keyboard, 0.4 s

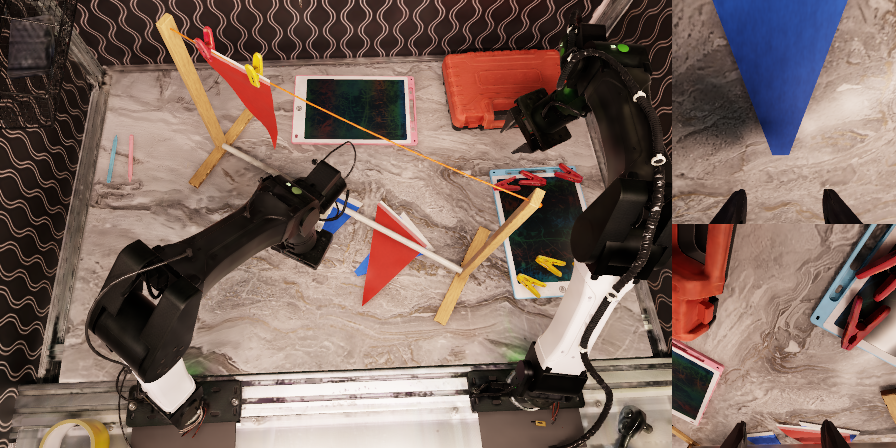R 330 731 462, -28 95 12, 44 24 -87, 42. L -66 816 264, 2 100 2, 90 -1 -44, 46. Camera 866, -1 93 37, 100 1 0

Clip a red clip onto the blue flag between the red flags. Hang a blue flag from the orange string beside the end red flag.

R> d27 f24 s7 k7 e7 j1 L> r1 x1
